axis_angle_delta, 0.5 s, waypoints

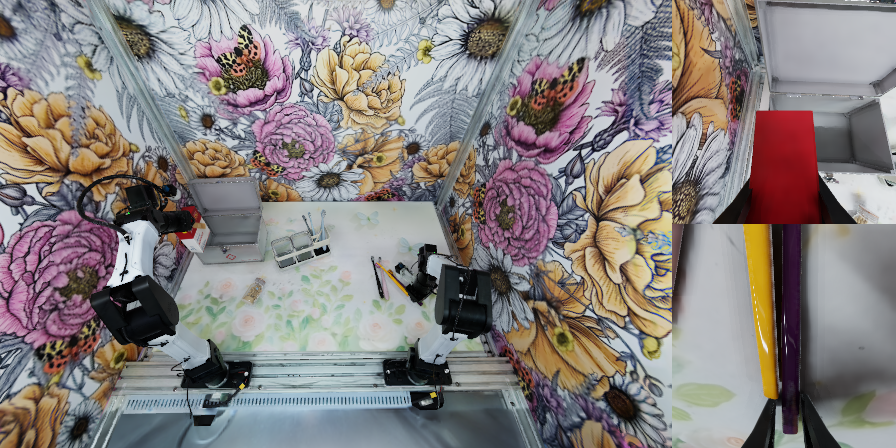R 244 -355 13, -1 1 -100, 58 -81 -1, 23. L 417 451 254, 67 4 -74, 8 -100 2, 41. Camera -149 -51 902, 65 -1 -76, -1 -100 0

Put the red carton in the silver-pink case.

right position: 0.0 0.0 0.0; gripper: 2.3
left position: 5.6 -0.6 0.3; rotation: 0.33 -0.79 -0.52 2.9; gripper: 3.7
